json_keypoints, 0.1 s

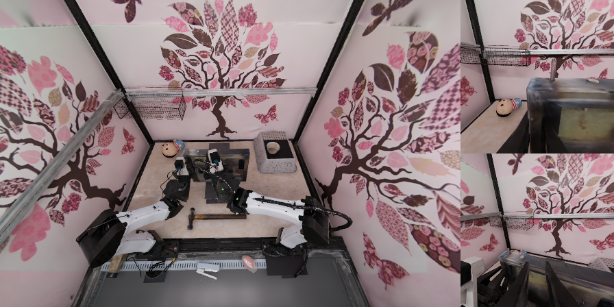R 280 26 390, 94 32 14, 33 -94 -2, 26. L 339 158 291, 99 0 17, 1 -100 -1, 18. Camera -139 -58 899, 65 0 -76, -2 -100 -1
{"right": {"points": [167.7, -13.0, 373.7, 272.5, 47.6, 390.6, 287.7, 4.1, 389.6]}, "left": {"points": [221.1, 156.9, 270.5, 339.5, 138.5, 290.4, 339.3, 176.5, 290.7]}}

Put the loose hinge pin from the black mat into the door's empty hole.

{"right": {"points": [163.1, -16.5, 376.8, 267.6, 44.8, 393.2, 283.1, 1.1, 392.6]}, "left": {"points": [221.4, 156.9, 270.5, 339.7, 147.5, 290.5, 339.6, 167.5, 290.6]}}
